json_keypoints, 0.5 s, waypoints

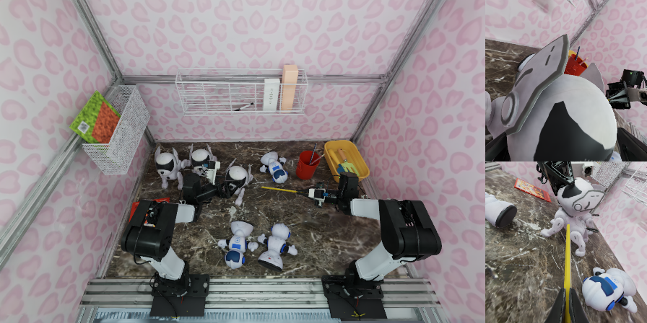R 317 -152 126, 26 95 -19, 86 -14 49, 6. L 356 125 153, 53 -84 -14, -61 -49 62, 97. Camera -116 70 884, 62 2 -79, 1 -100 -1
{"right": {"points": [285.8, -265.9, 149.4, 306.1, -150.6, 119.9, 328.1, -154.2, 132.3]}, "left": {"points": [293.0, 225.1, 170.0, 320.5, 96.0, 189.2, 391.8, 153.1, 116.5]}}

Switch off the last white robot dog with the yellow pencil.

{"right": {"points": [286.0, -265.8, 149.6, 308.7, -151.0, 121.4, 326.0, -153.7, 131.2]}, "left": {"points": [293.2, 225.3, 168.8, 320.1, 96.0, 187.6, 390.1, 152.4, 113.0]}}
